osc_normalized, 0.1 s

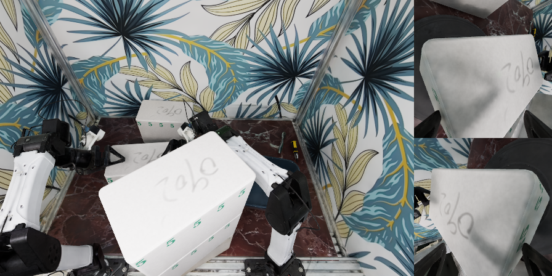R 312 53 237, 3 76 -64, 26 -63 -73, 94. L 283 255 260, 34 -60 -72, -11 -79 60, 94. Camera -109 -55 877, 63 -1 -78, 0 -100 2

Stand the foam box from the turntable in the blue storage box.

[0.003, -0.005, 0.073, 0.018, -0.019, -0.004, -1.00, 0.007, -0.014, 0.035, -0.004, -0.002, -0.002, -1.00]
